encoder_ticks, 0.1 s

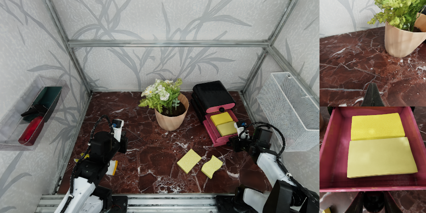R joints -19 64 28 -13 -22 -24, 293 -339 100, 71 16 -69, 21 -98 -1, 31. L joints -15 36 28 -17 2 0, 264 224 208, 86 -28 -43, -30 -95 1, 0. Camera -131 57 882, 64 0 -77, 0 -100 0
1829,2776,2361,1901,1793,1778,31,1875,2463,2366,1851,2067,2048,0

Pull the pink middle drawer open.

1829,2772,2362,1886,1790,1765,25,1875,2463,2366,1851,2067,2048,0
